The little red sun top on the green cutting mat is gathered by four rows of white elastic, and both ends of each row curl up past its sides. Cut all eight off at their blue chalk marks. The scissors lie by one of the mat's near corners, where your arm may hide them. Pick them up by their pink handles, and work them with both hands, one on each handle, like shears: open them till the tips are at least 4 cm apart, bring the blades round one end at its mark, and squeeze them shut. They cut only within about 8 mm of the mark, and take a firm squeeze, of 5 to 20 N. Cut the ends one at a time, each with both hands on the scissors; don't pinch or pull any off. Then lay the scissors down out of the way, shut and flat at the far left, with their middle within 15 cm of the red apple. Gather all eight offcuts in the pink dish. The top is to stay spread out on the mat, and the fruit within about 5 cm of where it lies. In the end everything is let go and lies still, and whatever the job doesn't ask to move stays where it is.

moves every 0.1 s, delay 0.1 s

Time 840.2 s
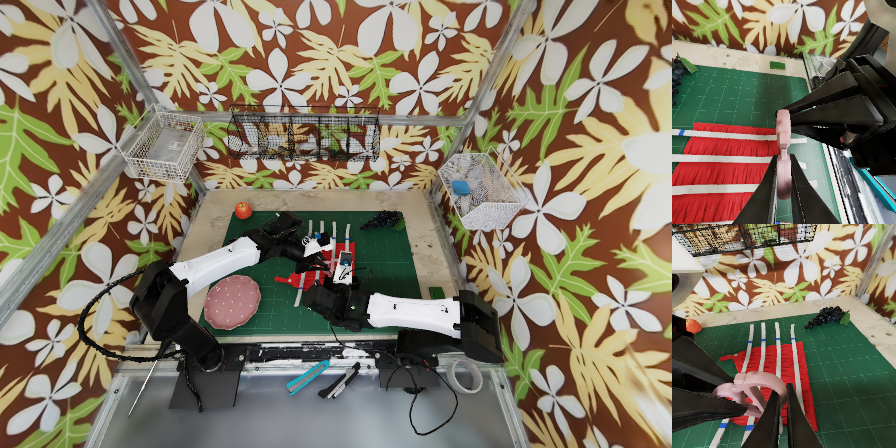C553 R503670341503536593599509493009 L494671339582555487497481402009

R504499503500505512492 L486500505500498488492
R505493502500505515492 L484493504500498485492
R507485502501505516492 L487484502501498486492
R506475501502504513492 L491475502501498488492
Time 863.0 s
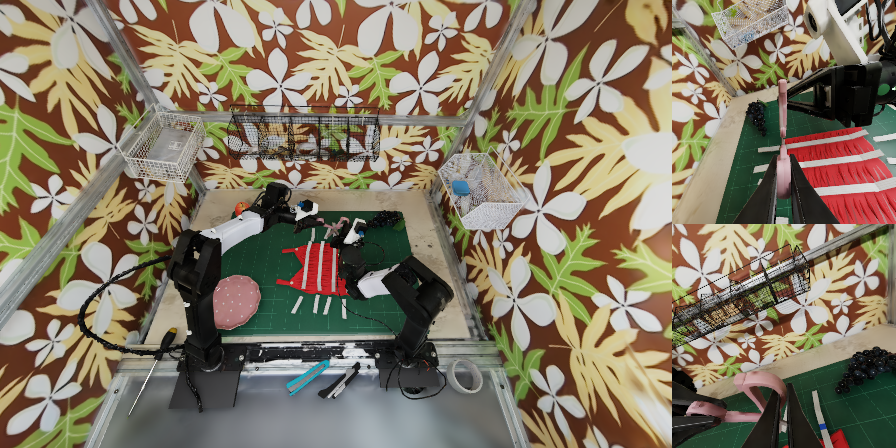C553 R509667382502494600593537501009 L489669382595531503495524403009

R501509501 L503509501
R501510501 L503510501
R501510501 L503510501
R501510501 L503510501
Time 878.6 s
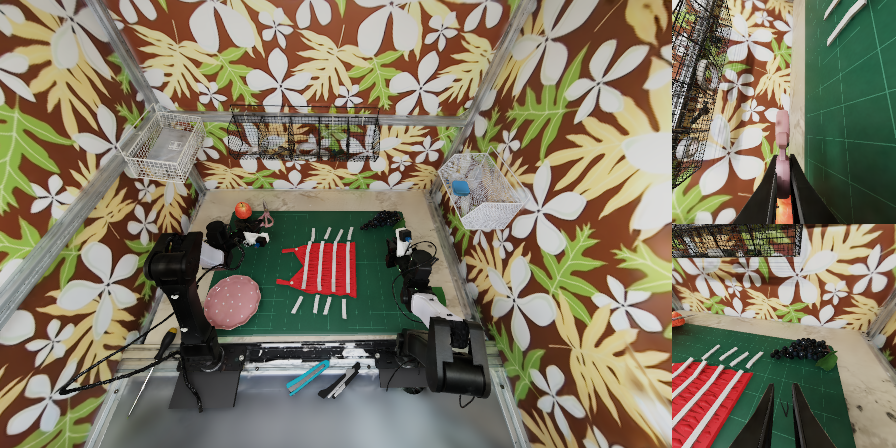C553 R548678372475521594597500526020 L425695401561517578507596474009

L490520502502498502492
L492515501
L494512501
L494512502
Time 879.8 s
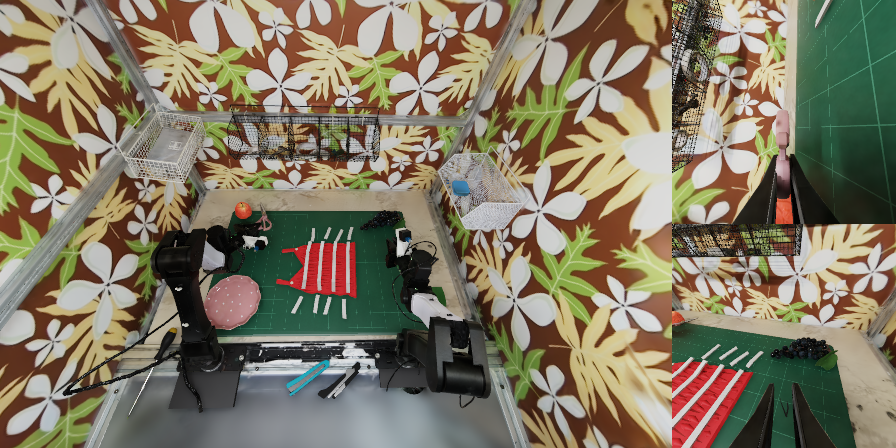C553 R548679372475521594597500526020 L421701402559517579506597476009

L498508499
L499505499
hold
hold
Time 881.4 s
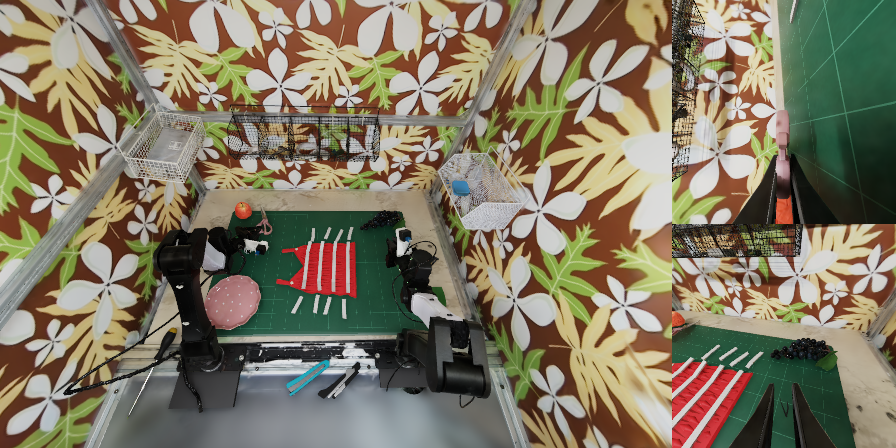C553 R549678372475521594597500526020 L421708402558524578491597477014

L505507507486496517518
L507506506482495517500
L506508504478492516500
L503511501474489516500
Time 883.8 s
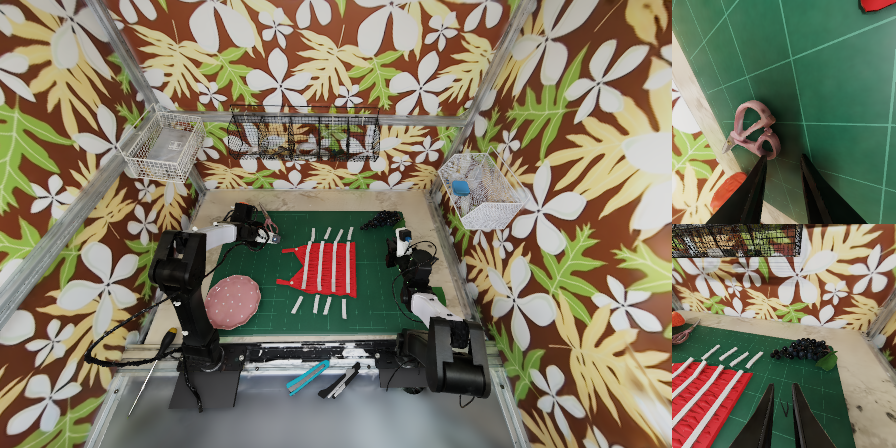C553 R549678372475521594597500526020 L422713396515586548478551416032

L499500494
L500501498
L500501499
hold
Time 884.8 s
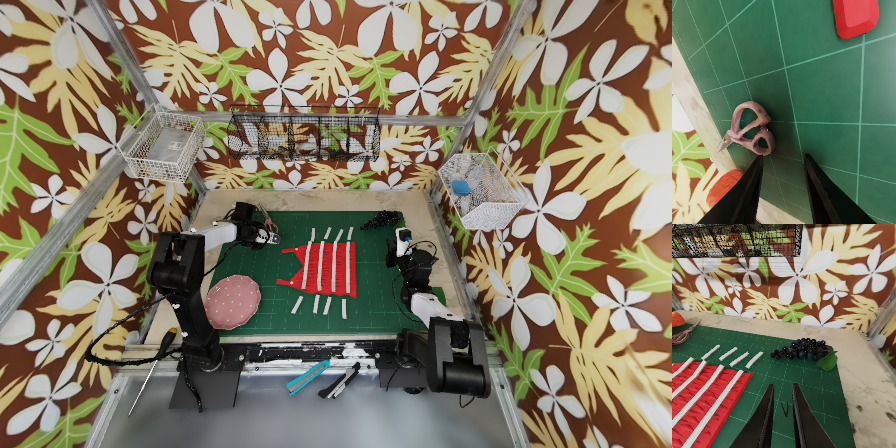C553 R549678372475521594597500526020 L423710394514588545483547414039

L540471506498488487500
L541480502496486487500
L541485501495486487500
L542488503495485487500
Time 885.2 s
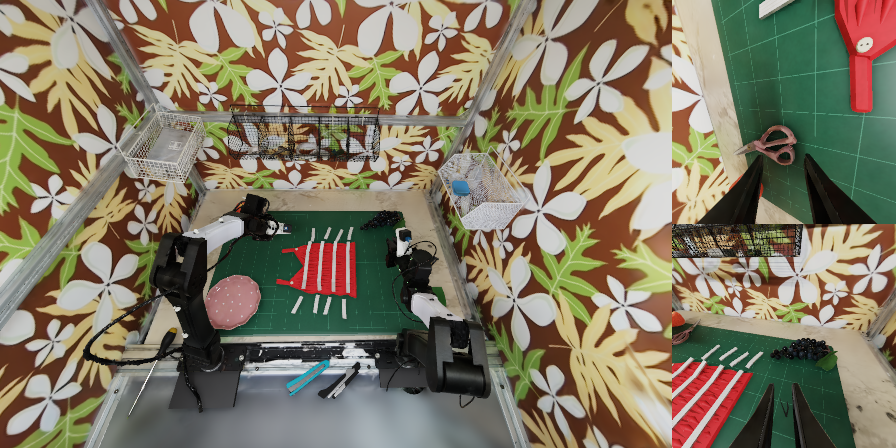C553 R549678372475521594597500526020 L438700395520586547498548412039

L542492505495485487500
L542498506494484487500
L542505505493484488500
L542512504492484489500
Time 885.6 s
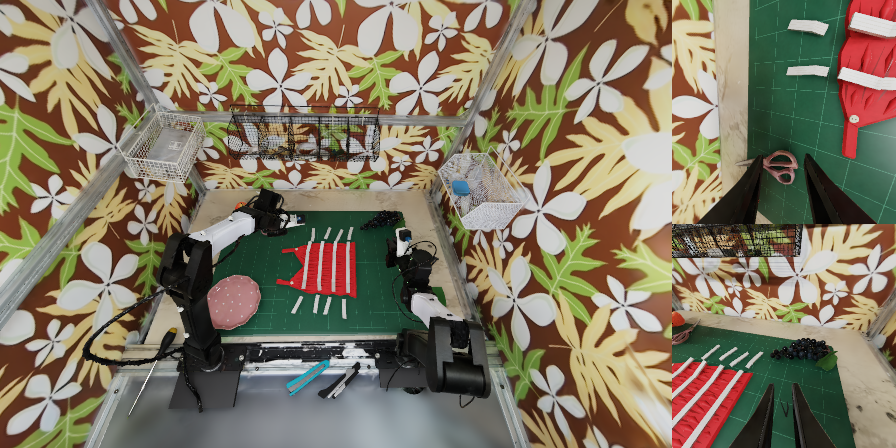C553 R549678372475521594597500526020 L453694397526583549516546413039

L542512505492484489500
L541511507493484489500
L542511508494484488500
L542512508494484488500
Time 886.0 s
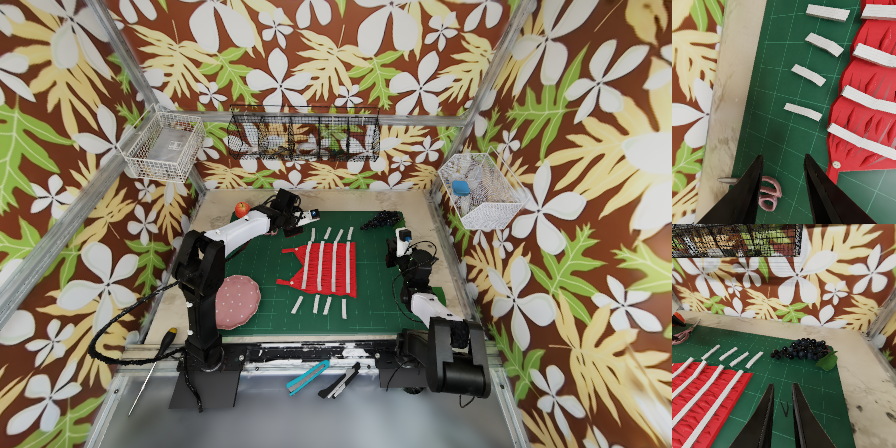C553 R549678372475521594597500526020 L466694397530583548530539413039

L543514508494484488500
L544515510495484488500
L544516510495485489500
L544516510496485489500
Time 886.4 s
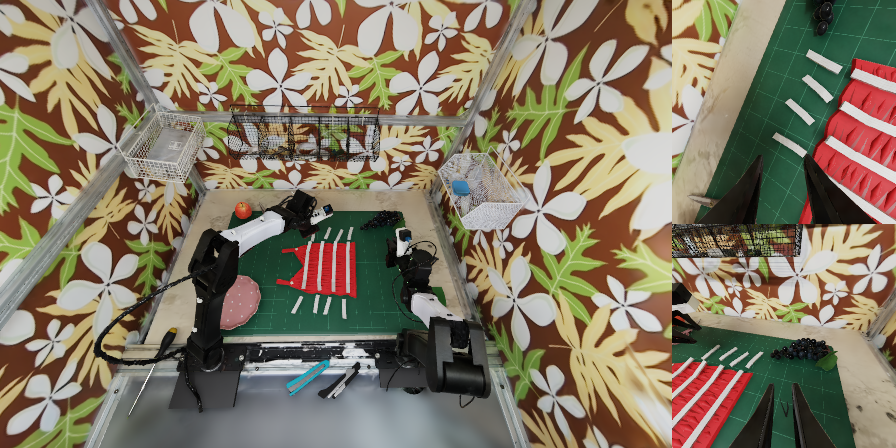C553 R549678372475521594597500526020 L481694398534581547545530416039

L544517511496485488500
L543519511496484488500
L544520512497484488500
L543524513497484488500
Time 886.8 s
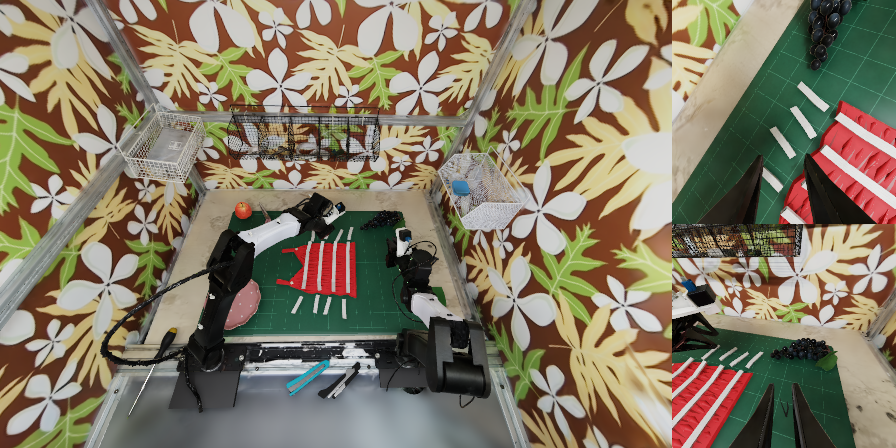C553 R549678372475521594597500526020 L495697399537580548558521421039

L542527512497485488500
L539528512498485489500
L528524512499488491500
L520525511499489492500
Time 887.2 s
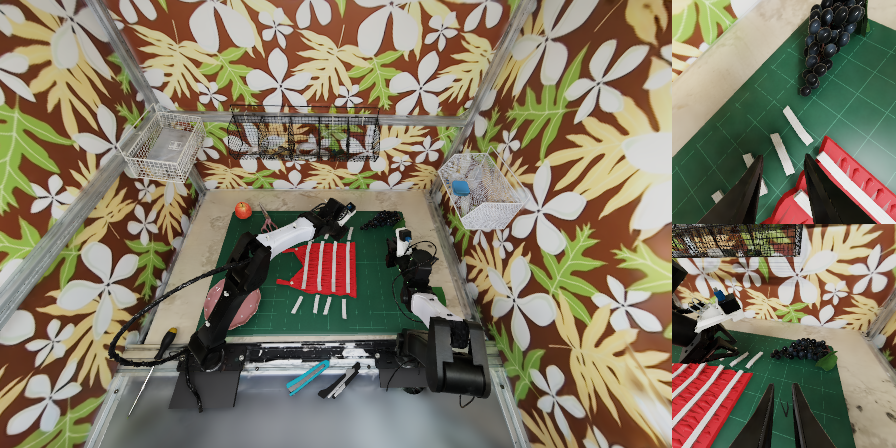C553 R549678372475521594597500526020 L508702400539578550569511429039

L514525511500490493500
L512524512501491493500
L513525511501493494500
L512523509501494495500
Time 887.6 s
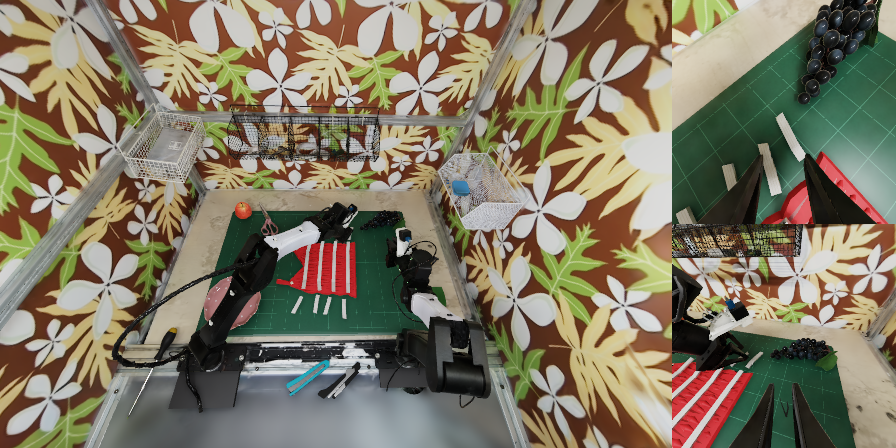C553 R549678372475521594597500526020 L512706400540576551576505435039

L511522509501495496500
L510520508502496497500
L510519509502496497500
L509519508502496497500
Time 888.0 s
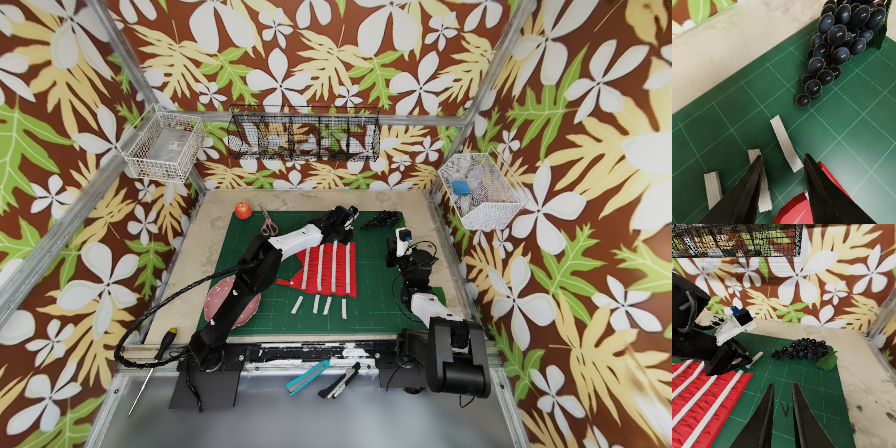C553 R549678372475521594597500526020 L514710401540575552579501438039

L509519508502496497500
L506517508502497498500
L505516507502498499500
L504514507
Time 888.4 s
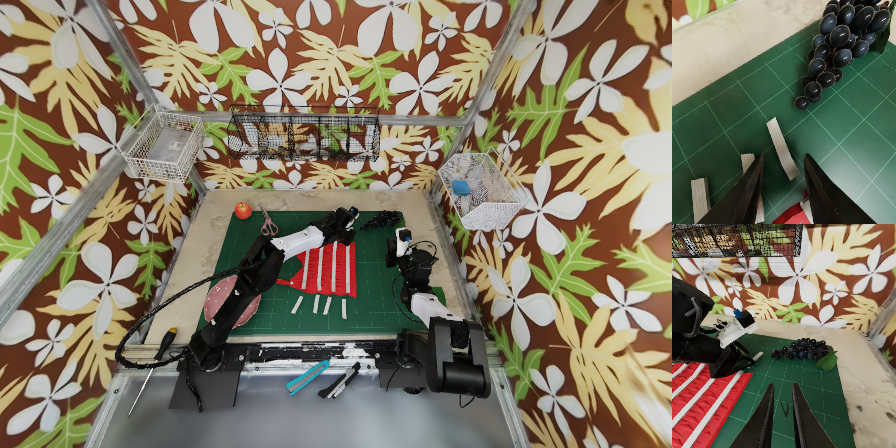C553 R549678372475521594597500526020 L515711401541575553580499440039

L504514507
L503514507
L503514507
L502513505
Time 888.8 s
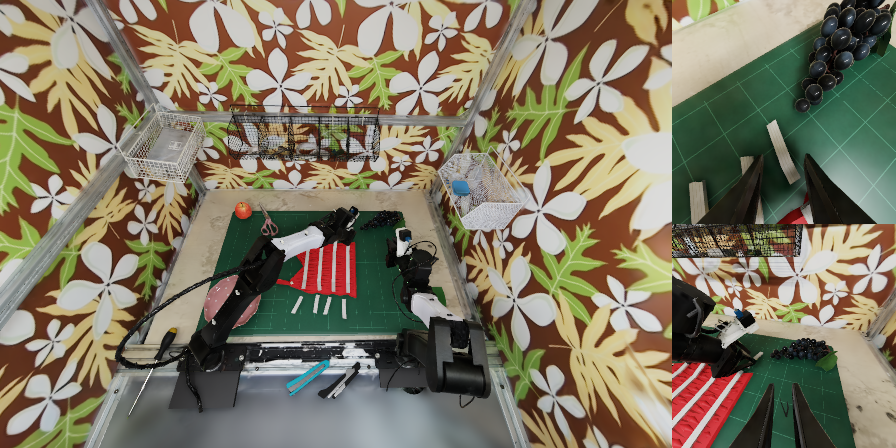C553 R549678372475521594597500526020 L516712402541574554580499440039

L501508503
L501502502
L500502501
hold
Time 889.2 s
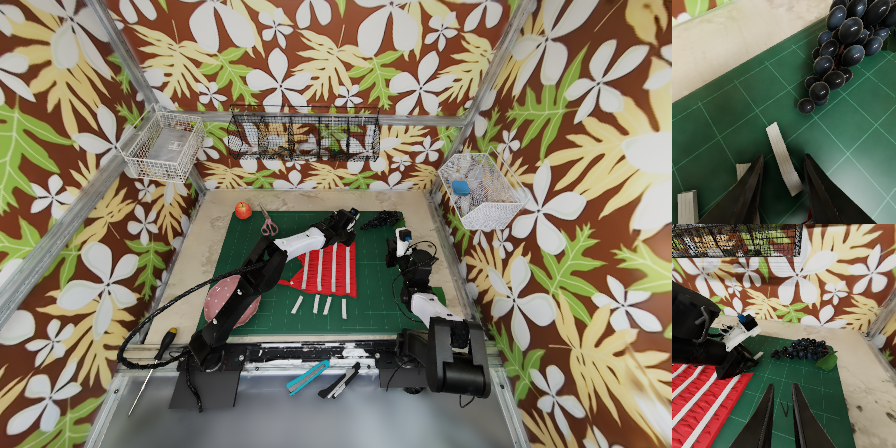C553 R549678372475521594597500526020 L516714403540573555581500441039

hold
hold
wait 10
L500503500500500500490
L500504500500500501490
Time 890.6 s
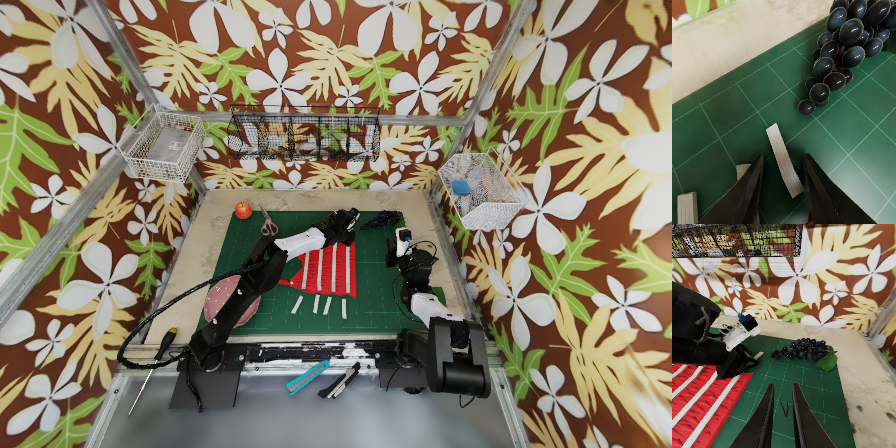C553 R549678372475521594597500526020 L516714403540573555581500441035

L500504499500501500465
L500504498499501500470
L499505497498501501489
L499505496498501501489
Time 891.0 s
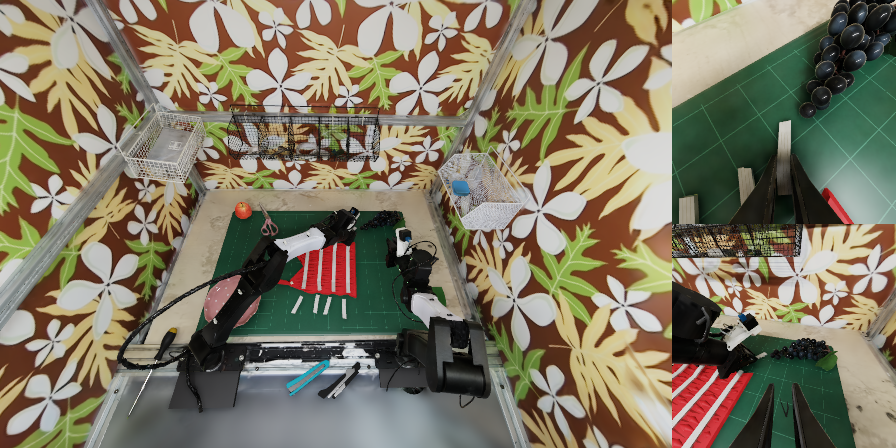C553 R549678372475521594597500526020 L516714404540572556581500441012

L499505496498501501489
L499492496
L499480497
L499471497
L500463498
L486453488
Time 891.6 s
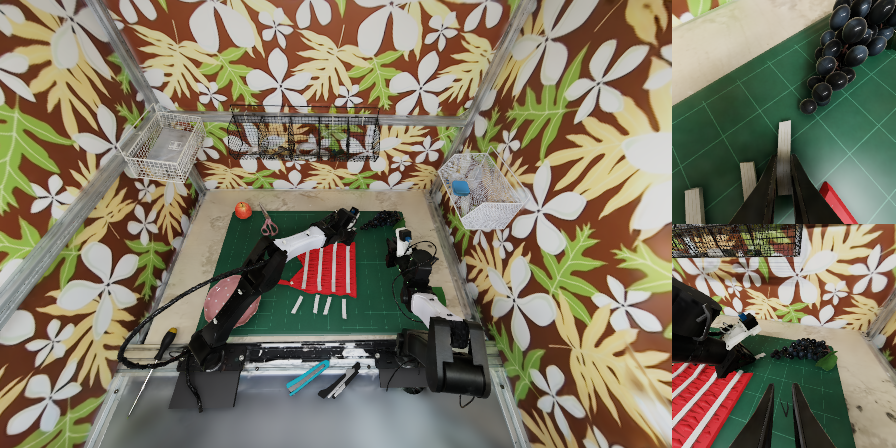C553 R549678372475521594597500526020 L516713403538575554581501441012

L471445477500501499490
L462444471
L466439477504500496490
L468446482506500494490
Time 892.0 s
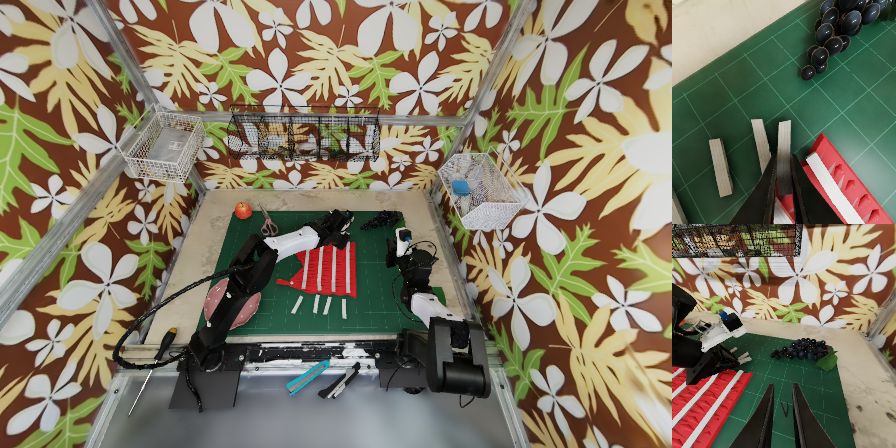C553 R549678372475521594597500526020 L505707392535580549580502440012

L477458491506500494490
L476466490505500495490
L475466488505500495490
L469465482504500495490
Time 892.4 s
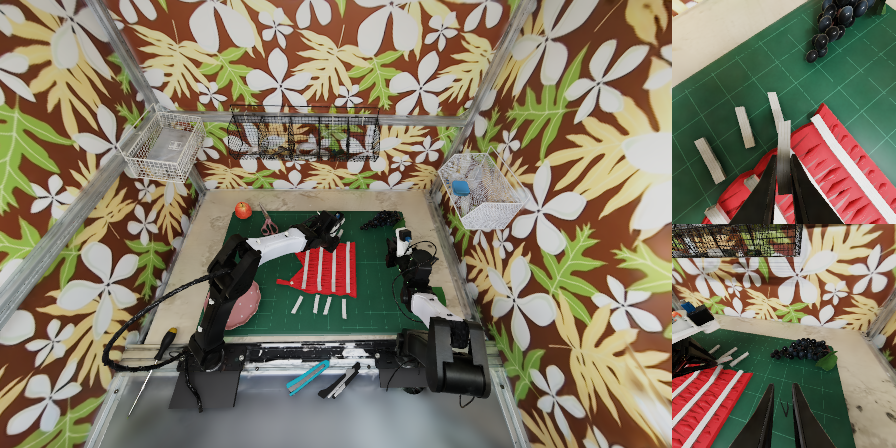C553 R549678372475521594597500526020 L496706385533581548580502440012

L477461489506500494490
L478461490507500493490
L476465488506500494490
L468471480504500495490
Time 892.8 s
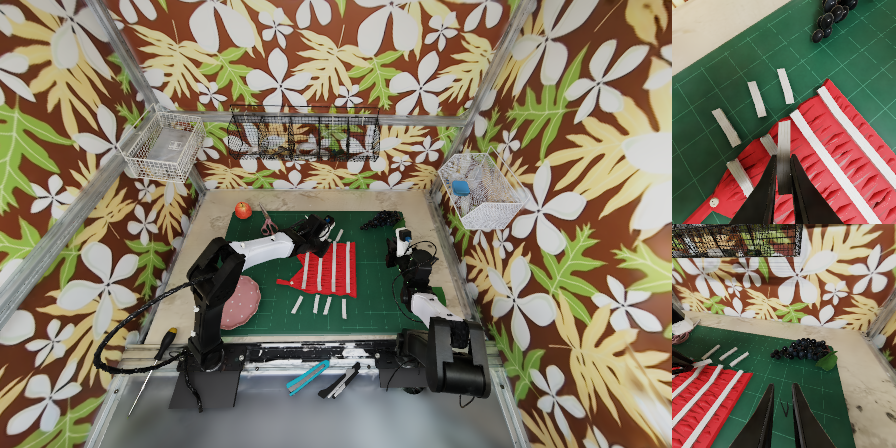C553 R549678372475521594597500526020 L488703380533581548580502441012

L476471487505500495490
L476471488506500495490
L475472486506501495490
L468476480504500496490
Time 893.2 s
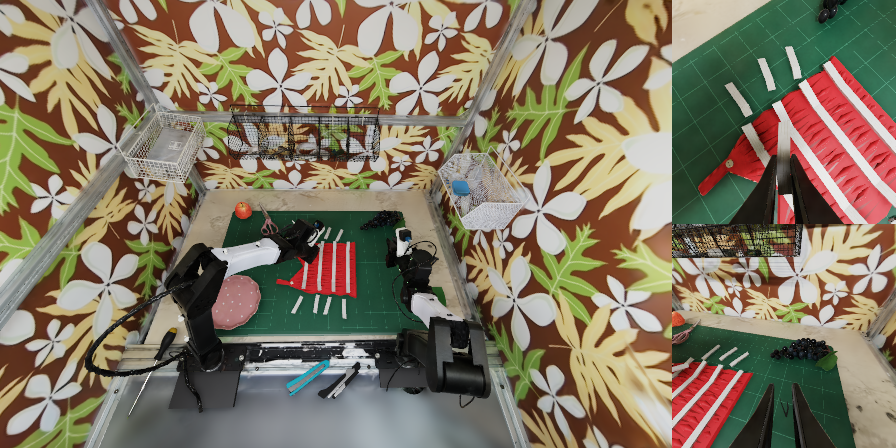C553 R549678372475521594597500526020 L477702372533582546580502441012

L475475486505500495490
L477476486505500495490
L474480483504501496490
L468482478503501497490
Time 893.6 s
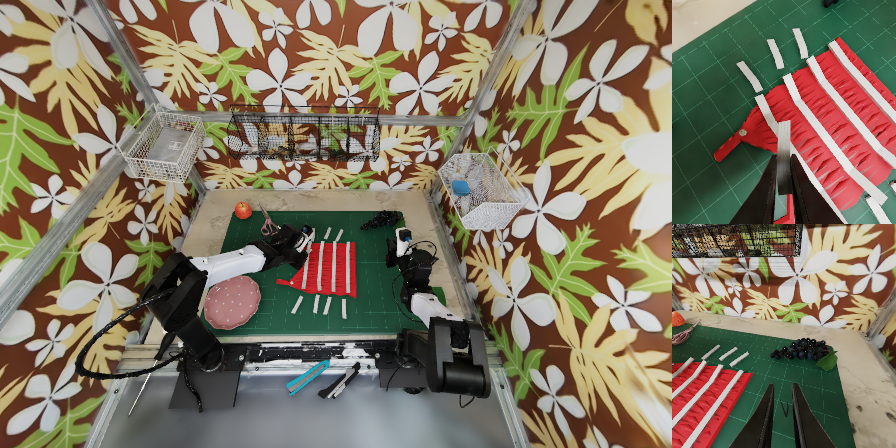C553 R549678372475521594597500526020 L467700365532583546581501441012

L475481484504501496490
L475483483504501497490
L472487479502501498490
L466490475
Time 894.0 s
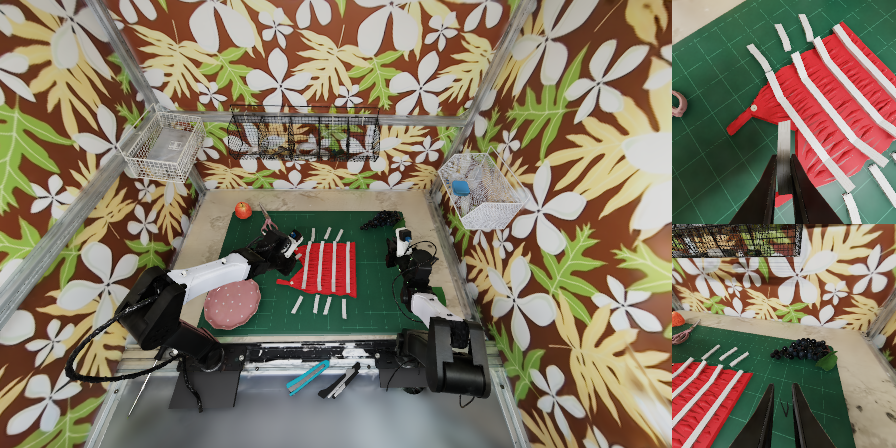C553 R549678372475521594597500526020 L459699360533582547581501441012

L473489481502501498490
L474490480502501498490
L472493477
L466496471500501499490
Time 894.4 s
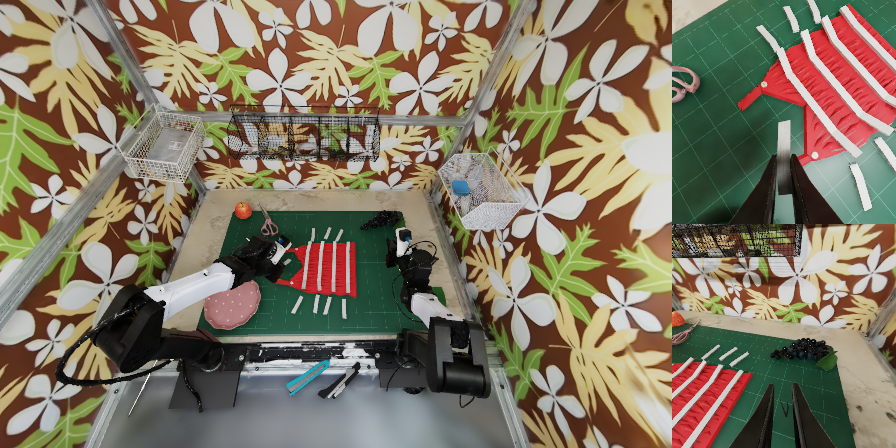C553 R549678372475521594597500526020 L448699353532583546581502442012

L474495477
L475496478
L473499475500503499490
L466502470
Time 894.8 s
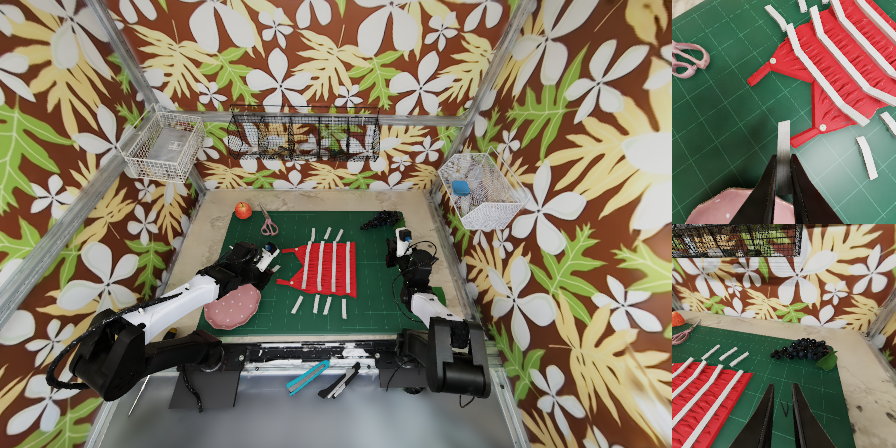C553 R549678372475521594597500526020 L440699347531583546582501442012

L476499475
L477502475500503499490
L475505473499504500490
L471507470499503500490
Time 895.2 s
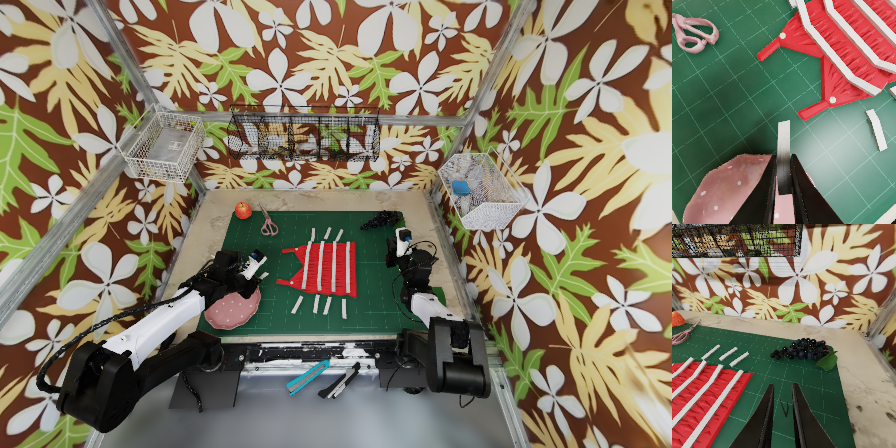C553 R549678372475521594597500526020 L429701339530584546582502443012

L478505474500504500490
L485508477500505499490
L489510481499505499490
L490511483499504499490
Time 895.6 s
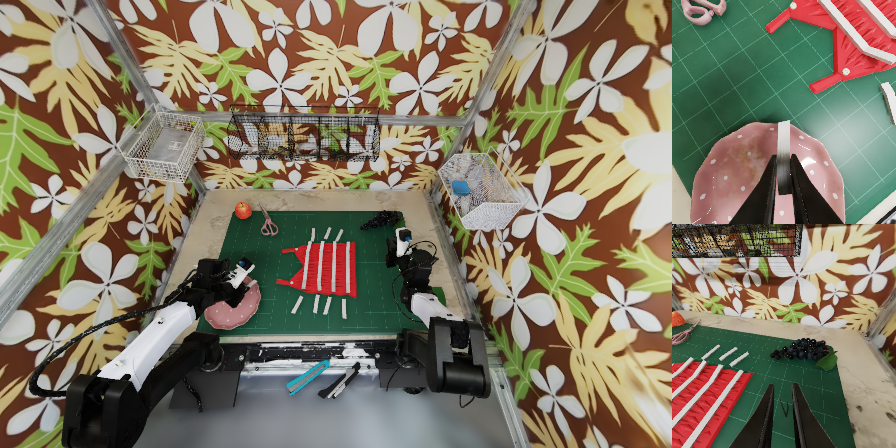C553 R549678372475521594597500526020 L420704333528585544582502444012

L494508486501504498490
L496506488502504498490
L498504490502504498490
L498503492502503498490
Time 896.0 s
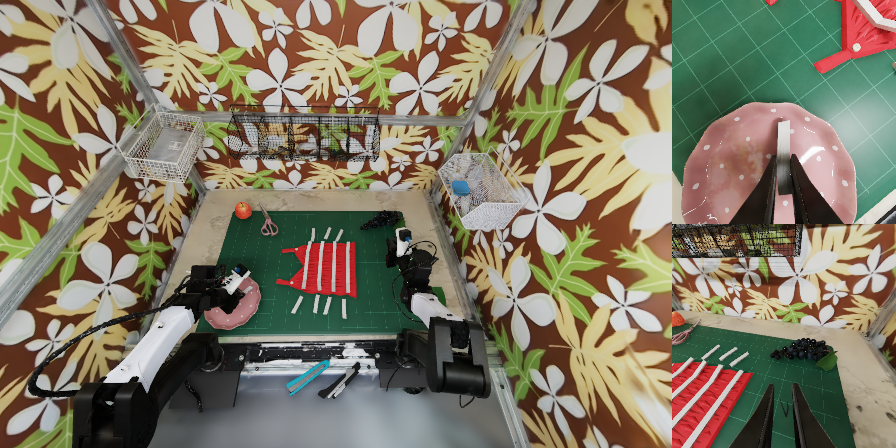C553 R549678372475521594597500526020 L417707330528586543582501443012

L499502493502503498490
L498503492502502498490
L499502492502502498490
L500501494502502498490
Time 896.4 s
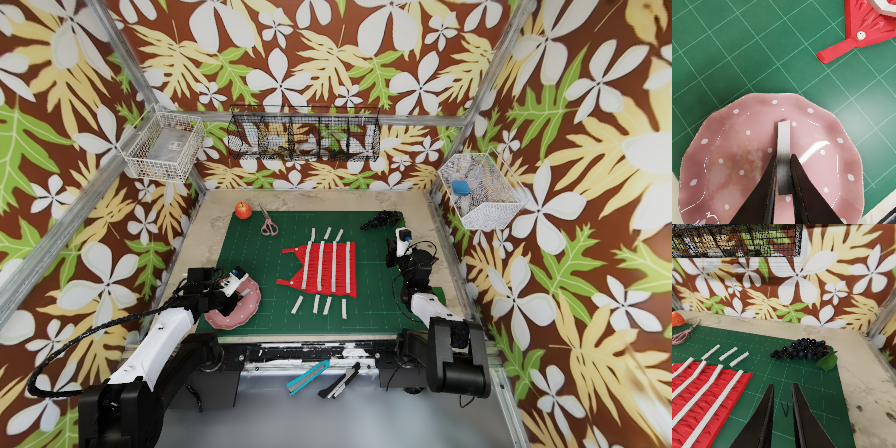C553 R549678372475521594597500526020 L415708329528586542581501442012

L503499496502502498490
L504498497502502497490
L504499497502501497490
L504499497502501497490
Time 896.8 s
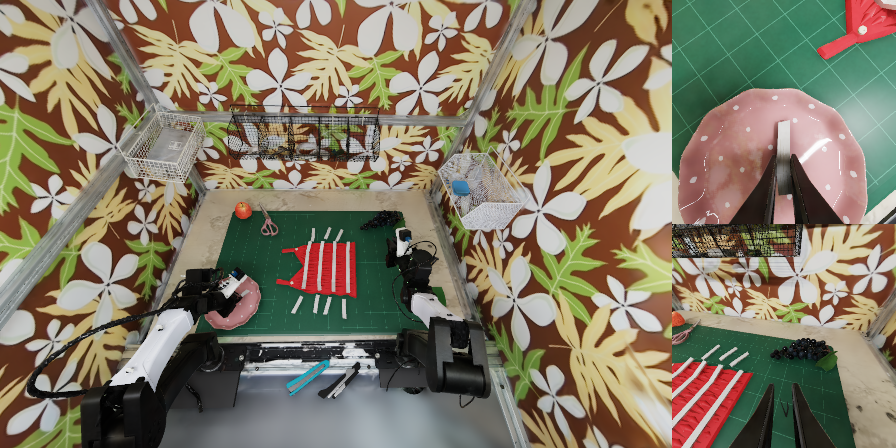C553 R549678372475521594597500526020 L415709328529586542581502441012

L504499497502501498490
L503498498
L502498499
hold
